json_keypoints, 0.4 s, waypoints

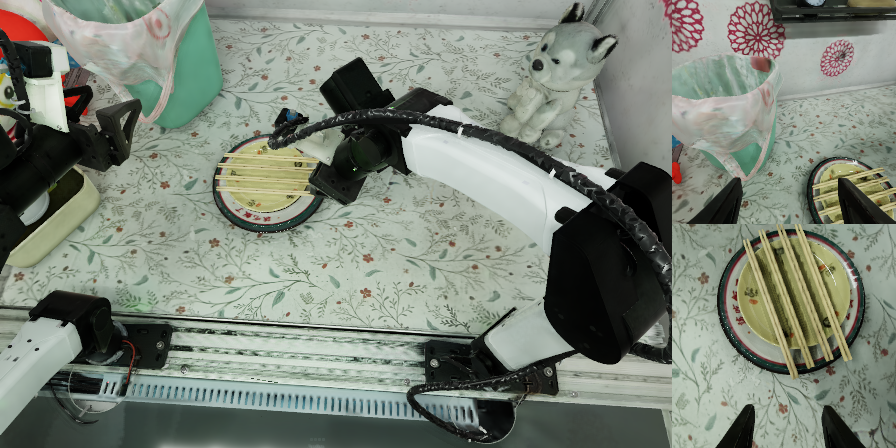R 257 -31 131, 19 46 -87, 94 -35 2, 46. L 267 250 278, 93 -26 -26, -26 -96 0, 70. Camera -98 -76 717, 43 3 -90, 6 -100 -1
{"right": {"points": [234.4, -85.7, 234.7, 226.5, -19.1, 129.8, 288.3, -42.4, 131.2]}, "left": {"points": [155.1, 280.4, 309.8, 254.9, 206.4, 278.6, 278.7, 292.9, 278.4]}}

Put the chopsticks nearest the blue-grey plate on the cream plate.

{"right": {"points": [211.3, -173.3, 258.6, 201.6, -111.5, 146.7, 273.9, -165.4, 147.0]}, "left": {"points": [155.1, 280.4, 309.8, 254.9, 206.1, 278.6, 278.8, 293.1, 278.4]}}
